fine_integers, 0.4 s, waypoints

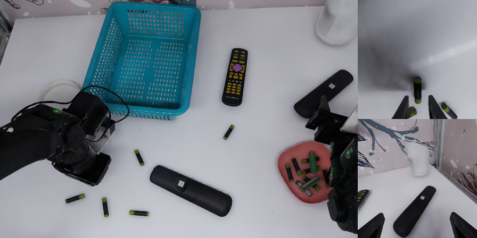R 365 -343 127, 96 -23 -16, -25 -96 -10, 87. L 230 215 27, -4 1 -100, -34 -94 0, 23. Camera 10 -15 724, 47 4 -88, 3 -100 -3
36464,-34302,12711,22944,-3892,19710,8680,22992,21542,2735,-30904,5499,577,2326

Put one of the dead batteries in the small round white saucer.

36465,-34303,12715,22943,-3893,19712,8680,23418,21429,1275,-30965,5332,337,2270
